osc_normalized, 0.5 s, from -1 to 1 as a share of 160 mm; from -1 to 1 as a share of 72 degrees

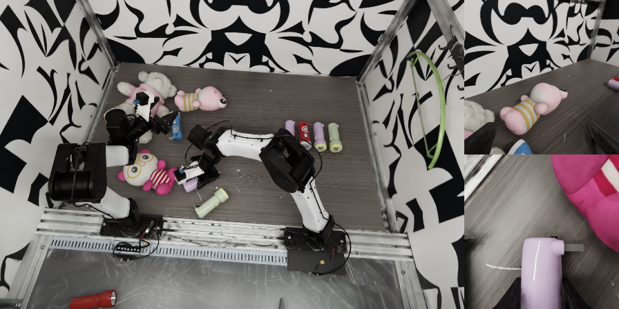R 173 108 20, -31 39 -87, 80 59 -2, 36. L 380 230 176, 80 -59 -7, -59 -81 1, 86. Camera -186 -24 918, 47 1 -88, 7 -100 2

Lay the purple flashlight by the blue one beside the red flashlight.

[0.068, -0.087, 0.426, 0.018, 0.008, -0.025, 0.60, -0.010, -0.043, -0.005, -0.003, 0.002, -0.016, -1.00]
